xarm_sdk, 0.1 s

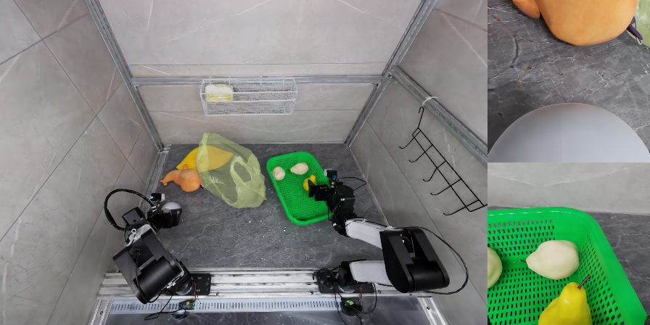R 377 -269 140, 96 9 -28, 10 -100 1, 93. L 274 399 64, 76 -24 -60, -10 -96 25, 83. Camera -123 76 883, 64 0 -77, -1 -100 0
right.set_servo_cartesian([377.5, -269.5, 139.6, 178.1, -73.9, 7.3])
right.set_gripper_position(850)
left.set_servo_cartesian([274.3, 399.1, 63.9, 157.2, -49.2, 11.7])
left.set_gripper_position(756)

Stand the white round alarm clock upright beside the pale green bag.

right.set_servo_cartesian([377.5, -269.5, 139.6, 178.1, -74.0, 7.3])
left.set_servo_cartesian([276.6, 389.5, 79.4, 166.4, -65.9, -4.1])
left.set_gripper_position(387)
